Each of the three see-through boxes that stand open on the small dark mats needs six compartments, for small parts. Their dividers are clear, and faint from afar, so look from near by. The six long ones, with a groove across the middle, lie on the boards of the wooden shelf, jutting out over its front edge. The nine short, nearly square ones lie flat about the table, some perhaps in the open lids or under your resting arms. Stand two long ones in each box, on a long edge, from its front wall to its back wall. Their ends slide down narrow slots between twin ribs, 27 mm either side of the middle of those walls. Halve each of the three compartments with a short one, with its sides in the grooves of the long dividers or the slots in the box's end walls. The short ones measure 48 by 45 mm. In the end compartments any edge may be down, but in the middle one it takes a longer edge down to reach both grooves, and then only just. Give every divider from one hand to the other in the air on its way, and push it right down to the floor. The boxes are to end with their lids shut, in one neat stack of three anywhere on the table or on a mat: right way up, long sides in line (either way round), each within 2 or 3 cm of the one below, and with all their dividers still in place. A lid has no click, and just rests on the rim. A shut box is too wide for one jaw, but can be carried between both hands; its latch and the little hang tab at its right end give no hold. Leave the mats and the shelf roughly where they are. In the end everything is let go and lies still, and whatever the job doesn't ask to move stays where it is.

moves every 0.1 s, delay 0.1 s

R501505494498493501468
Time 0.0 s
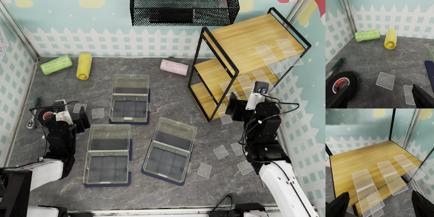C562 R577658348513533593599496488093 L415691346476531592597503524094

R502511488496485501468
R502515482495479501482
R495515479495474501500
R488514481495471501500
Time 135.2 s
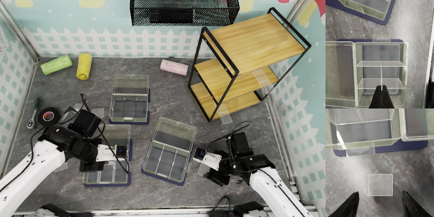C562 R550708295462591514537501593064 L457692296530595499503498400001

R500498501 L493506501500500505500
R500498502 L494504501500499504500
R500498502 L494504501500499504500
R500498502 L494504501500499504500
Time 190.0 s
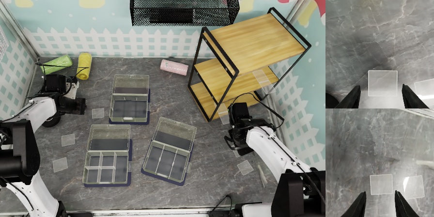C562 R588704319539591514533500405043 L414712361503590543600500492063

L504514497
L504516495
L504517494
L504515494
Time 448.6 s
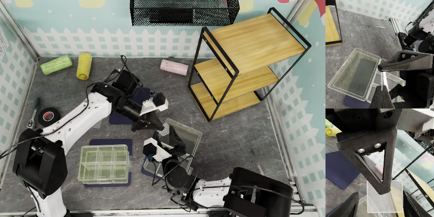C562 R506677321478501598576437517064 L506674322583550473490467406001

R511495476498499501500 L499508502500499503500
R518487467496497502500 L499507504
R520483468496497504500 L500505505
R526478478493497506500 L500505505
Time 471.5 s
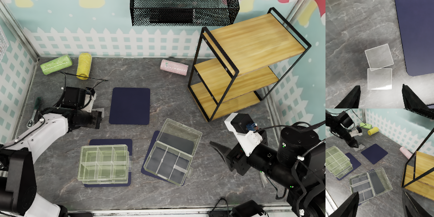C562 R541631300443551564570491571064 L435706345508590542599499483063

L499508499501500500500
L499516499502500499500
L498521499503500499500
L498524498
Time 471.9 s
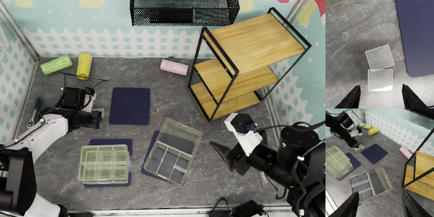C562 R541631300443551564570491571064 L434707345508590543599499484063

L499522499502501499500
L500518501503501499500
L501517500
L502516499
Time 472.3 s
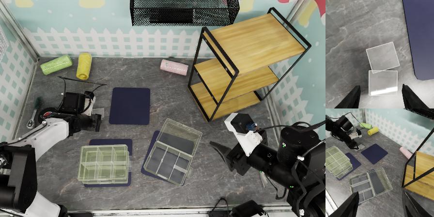C562 R541631300443551564570491571064 L433712345508589545599499485063

L502517499
L502517497
L502515497
L502513496
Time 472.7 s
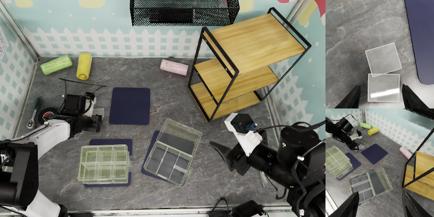C562 R541631300443551564570491571064 L433715345508588547599499485063

L502510496
L502510495
L502510495
L502510494
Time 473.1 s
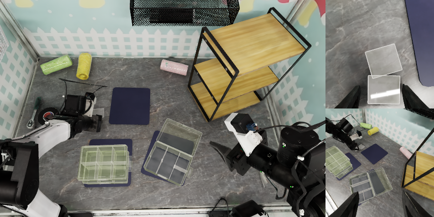C562 R541631300443551564570491571064 L433715346508588547599500485063

L502509495
L502505497
L502504497
L502504496
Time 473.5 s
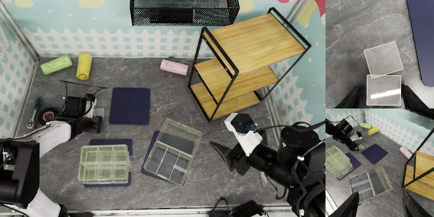C562 R541631300443551564570491571064 L433716345508588547599499484063

L501504496
L501504496
L501504496
L501504496
L501504496
L501504496
L501504496
L501504496
L501504496498500500480
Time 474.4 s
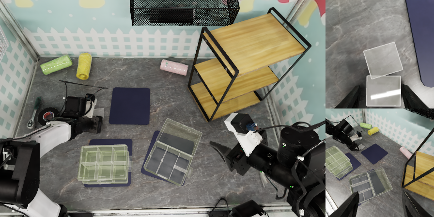C562 R541631300443551564570491571064 L433716346508587548599499484063

L501503496498500500480
L501503496498500500489
L501503495
L501503496
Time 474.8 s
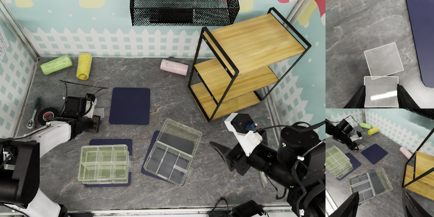C562 R541631300443551564570491571064 L433716346508587548599500484047

L500503496
L500503496498500499507
L500503496
L501503496
L501503496
L501503496
L501503496
L501503496
L501503496
L501503496
L501503496
L501503496
L501503496
L502503496
R489505509495499502476 L501491496
R479510519490497504476 L501479496
R474512524487497505486 L501472497
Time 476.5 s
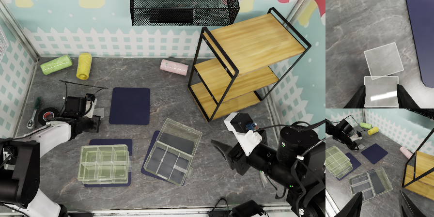C562 R540632301442552563570492571048 L433716345508588547599500483047

R471512526486496507500 L501458499
R469506523488496509500 L500445505504500501500
R468501522489495510500 L500431513509500502500
R465498523489495512500 L508426520518503502500
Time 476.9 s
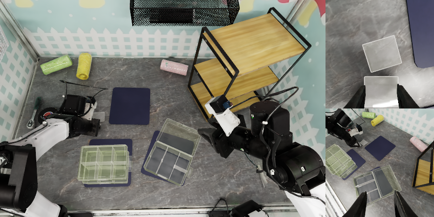C562 R533641311441562551569507572041 L434713339510593535598495483047

R463499525488494512500 L516429521524506502500
R466500522489494511500 L517439519525507502500
R465501522488494511500 L518448518526508502500
R464500522487494512500 L518453519528508502500
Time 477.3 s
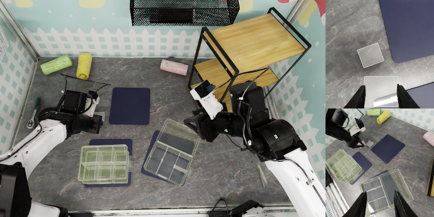C562 R524645319435565540566522572041 L440702338514590542597496476047

R465499520488494512500 L518454521529508502500
R465502521487494511500 L521450525532509501500
R464503521486494511500 L521446528534508501500
R466501520488494511500 L519445529534507501500
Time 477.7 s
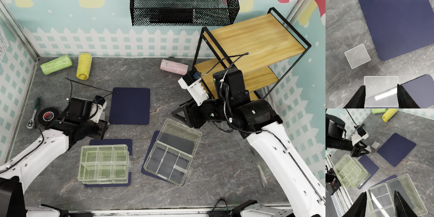C562 R513649328428564527561538570041 L448700335520585549593499464047

R468506521486493511500 L521443528535508500500
R470511520484492510500 L523441528536508500500
R474508518486492509500 L521442527534507499500
R479515517484492508500 L523439527535507498500
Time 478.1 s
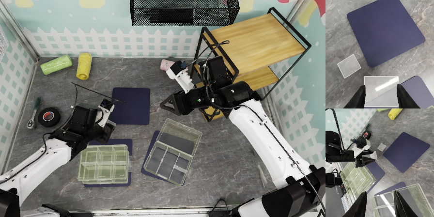C562 R504654337423562514554551567041 L455698334526578557588505453047

R482519516482491508500 L524437526537507498500
R486516514484492507500 L521439525535506498500
R482523507486492506500 L524439522535507497500
R477526498488492505500 L524439521534507497500
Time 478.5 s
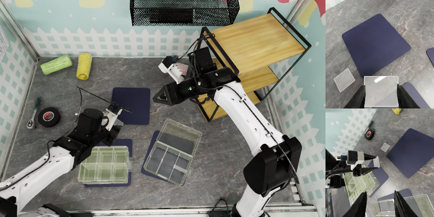C562 R500662344420560502549563561041 L462694334532569565583513446047

R476521496490493505500 L522439520533506496500
R480512496494494505500 L526437518534507496500
R486502496496496504500 L529435516536509495500
R492495497498497504500 L532434514537510495500
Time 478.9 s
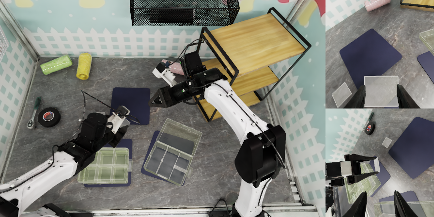C562 R496669344419559495545568558041 L470691334540558571576521439047

R494495497498498504500 L530434514536509495500
R494495497498498503500 L525436515533507494500
R494496497498498503500 L517441516528503494500
R495497497498498502500 L514443516527502493500
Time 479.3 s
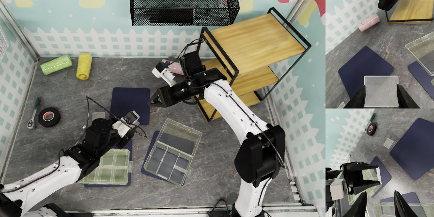C562 R495668344418557494544568558041 L477687333548548573569531434047

R496499497498498502500 L513444514526501493500
R498502498 L513445513525501492500
R500503498 L512445513524501492500
R500503499 L511445514523501492500
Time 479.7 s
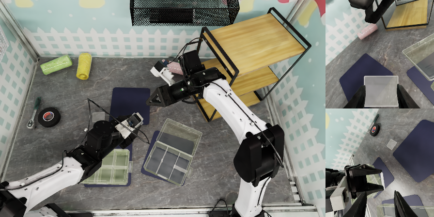C562 R494667343417555493541570558041 L481685333552542574565536434047

L511445513522501492500
L512446512522501492500
L510446511521500492500
L507448512520499491500
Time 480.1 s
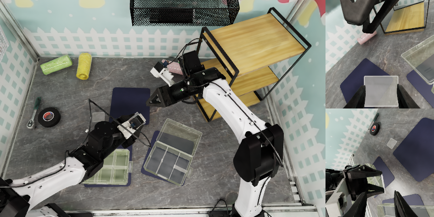C562 R494667343417555492541570558041 L483684333555539574563540433047

L504449512518498491500
L503450513518498491500
L503451512517498492500
L503452512517497492500
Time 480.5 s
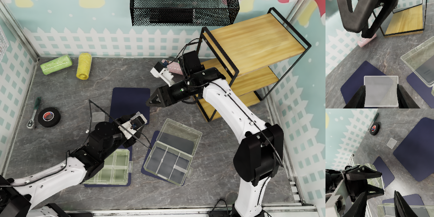C562 R494667343417555492542570558041 L484682333556537575562541433047

L502454511515497492500
L501458510514497492500
L501462509511498493500
L502470507509499494500
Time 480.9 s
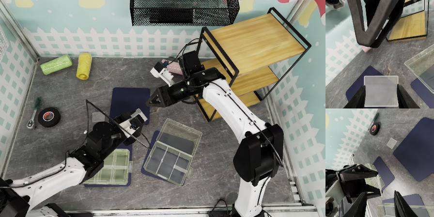C562 R494667343417555492541570558041 L485677335556529577564544437047

L501482504505499496500
L500494501
L499502500
L499504500
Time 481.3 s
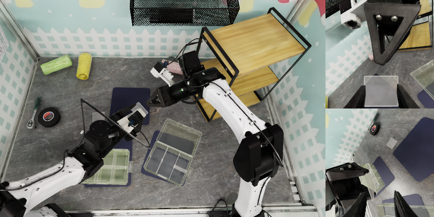C562 R494667343417555492541570558041 L485670336556521580566546441047

L500504499
L500504499
L500504499
L500504499
L500504499
L500504499
L499504499
L499504499
R497498497507496500500 L499504500
R494497493513491501500 L500504499
R490495490519487502500 L500503499
R489494488522485503500 L500503499
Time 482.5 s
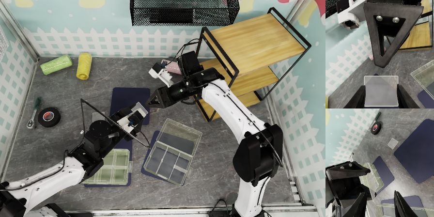C562 R493667342417555491538567563041 L485670336556521580567546441047

R494495491517490503500 L499503500
R496498493512494502500 L500503500
R497498495508497502500
R496497495506499501500
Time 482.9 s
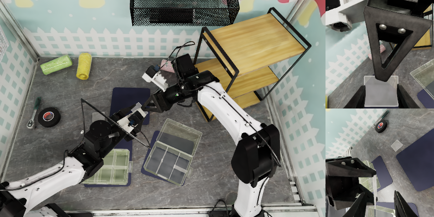C562 R489669340417555489530560575041 L485670336556521580567546441047

R496497495505499501500
R496497494504500501500
R497498495504500501500
R498498495503501501500
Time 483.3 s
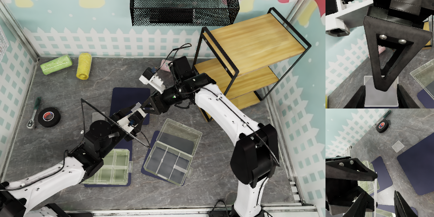C562 R487671339417555488527558577041 L485670336556521580567546441047

R499494497503501501500
R501492498502502501500
R502491498
R503491497
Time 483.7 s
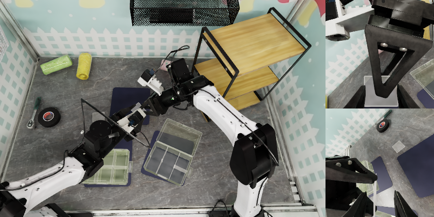C562 R486672339417554489526557578041 L485671336556521580566546441047

R503492497
R504492496
R503492497
R502494499
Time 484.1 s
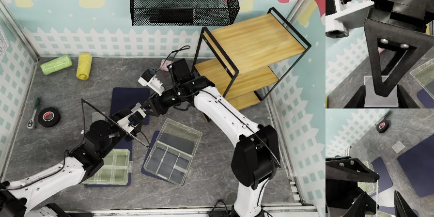C562 R486671338417554490527557578041 L485671336556522580566545441047

hold
R500502500
R500503500
R500503500
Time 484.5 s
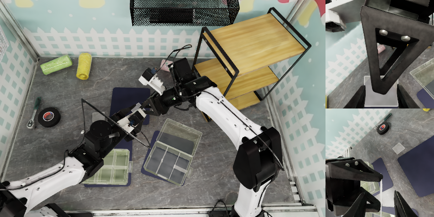C562 R487669338416554491527556578041 L485671336556522580566545441047

hold
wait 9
R509494504498501499500
R517487508495503499500
R517487510492505499500
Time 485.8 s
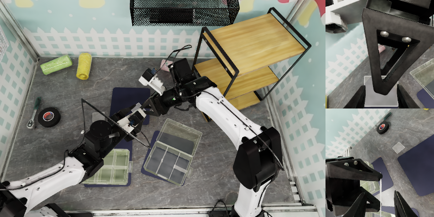C562 R487669338417554491528557577041 L485671336556522580566546441047

R515491512490506500500
R509499508488506500500
R505505505485506499500
R504505506484507500500
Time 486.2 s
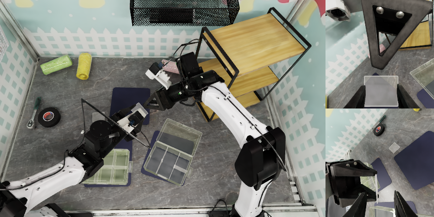C562 R492666341417555493534560572041 L485671336556522580566546441047

R504502507485507500500
R504499506488505501500
R502498505492503501500
R500498503494501502500
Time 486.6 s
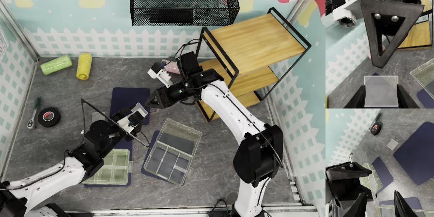C562 R492667342417556492539567563041 L485671336556522580566546441047

R500499502496500502500
R500499502496500502500
R500499502497500501500
hold
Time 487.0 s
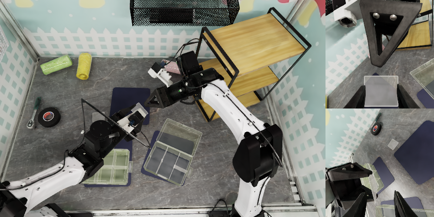C562 R492667343417555491539569561041 L485671336556522580566546441047

hold
hold
hold
hold
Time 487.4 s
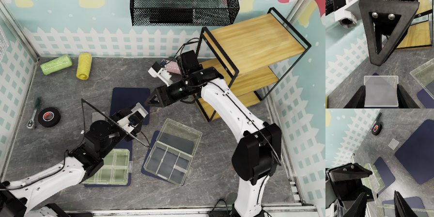C562 R492667343417555490539570560041 L485671336556522580566546441047

hold
R497500496506496501500
R495500492512492501500
R492501488517488502500
R490502485520487502500
R491499486518489502500
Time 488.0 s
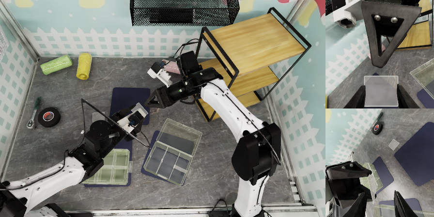C562 R492668342417555490535566566041 L485671336556522580566546441047

R491496489515492502500
R493492493512495502500
R493494494510497502500
R493496493508498501500
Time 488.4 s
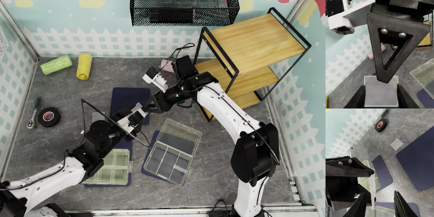C562 R489671340417554488530562573041 L485671336556522580566546441047

R493498493507498501500
R493497494507499501500
R495495495506500500500
R497494496506500500500
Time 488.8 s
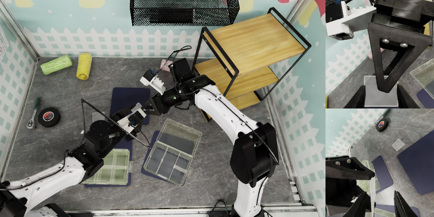C562 R487673339417554487528561575041 L485671336556522580566546441047

R498491497506500500500
R500491497505501500500
R500492497505501500500
R500492496505500500500
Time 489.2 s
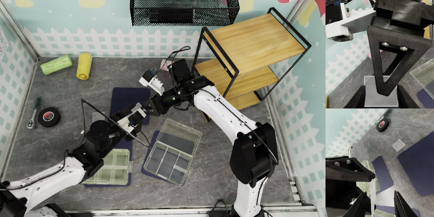C562 R487673338416554488527560575041 L485671336556522580566546441047

R500492497504500500500
R499495499503500500500
hold
R501503500
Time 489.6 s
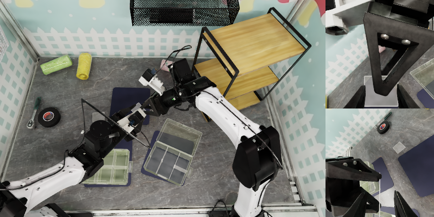C562 R487670338416553490527557577041 L485671336556522580566546441047

R501503500
hold
hold
hold
R500500500500500500460
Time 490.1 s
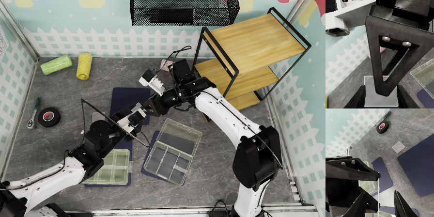C562 R487671338416554490528557577041 L485671336556522580566546441047

R500500500500500500460
R500500500500500500482
hold
hold
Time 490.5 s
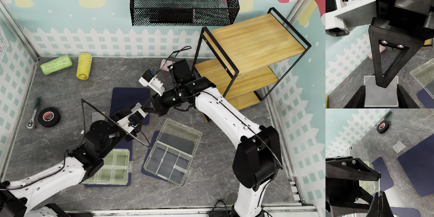C562 R487671338416554490528557577001 L485671336556522580567546441047

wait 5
L500500500500500500517
L500500500500500500517
L500500500500500500511
hold
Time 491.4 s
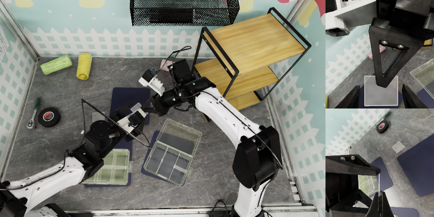C562 R487671338417554490528556578001 L485671336556522580567546441063

L495498494
L491496487
L479497482497497500500
L469497480493493499500
R509502491501499495500 L466506492487488498500
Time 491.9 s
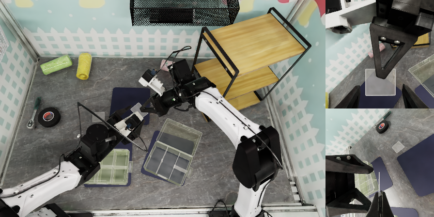C562 R487671338417554490528556578001 L482670333556522580567545441063

R519505482504499489500 L466518505482484499500
R525511472506498483500 L467530515477481499500
R526515466508497479500 L468530518477481499500
R524520463509496476500 L469523520478480497500
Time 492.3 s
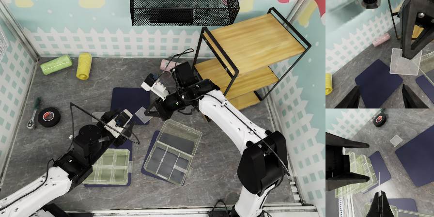C562 R492672333422562492532550580001 L473674333545532583576535445063

R524525462508496474500 L469521519479480497500
R526527463508497474500 L470521518478480497500
R528526466509497474500 L470522517478480497500
R528525467509497474500 L469523516478480497500
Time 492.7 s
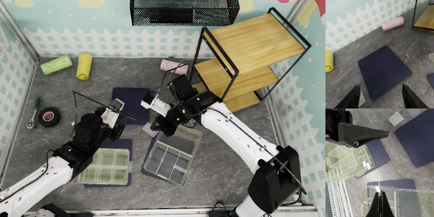C562 R498678319440580496538533586001 L463680340528549582588521457063

R528524468510497473500 L469524515478480497500
R528524468510498473500 L469524514478480497500
R530525469510498473500 L469523514478480497500
R529529472508500477500 L470521512479481497500
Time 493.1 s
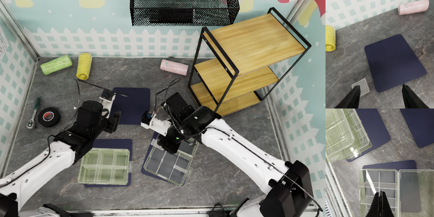C562 R504683309457590502538516591001 L456686345517562577595512470063

R529532475507501481500 L471520510480482497500
R524529481505503486500 L477517505483485498500
R514517492504503491500 L477518505482485498500
R505506502504503496500 L475519507480483498500
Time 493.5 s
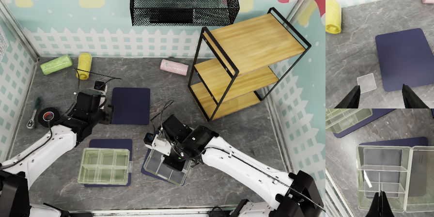C562 R512692300474597506537504593001 L448691350507574567599505485063

R501501505503503499500 L470521510478481498500
R501501503502503499500 L470521508478482498500
R502501501 L477517500482486498500
R502501500 L485518494486490499500
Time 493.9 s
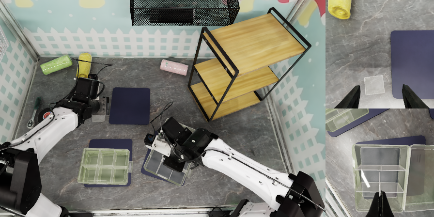C562 R512693301475596509538501592001 L440696357498583555600501502063

R502502499 L491519491489494499500
R501501499 L493519494490495499500
L493516496492496499500
L493512498494496499500
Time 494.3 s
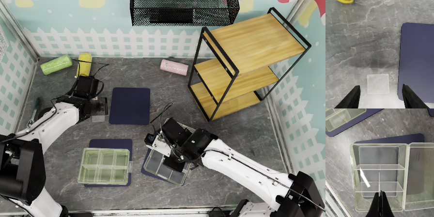C562 R513693301477597510540500592001 L438702356496588547600501508063

L494509499495497499500
L494509499495497499500
L494509500495497499500
L495508500495497499500
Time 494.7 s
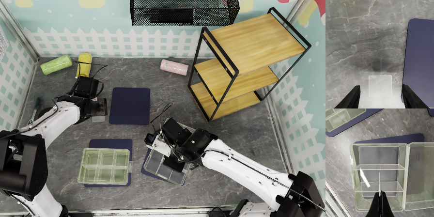C562 R513693301477597510540500592001 L436705356495590544599501511063

L496505500496498499500
L497502499497498499500
L497501498497499500500
L498501498497499500500
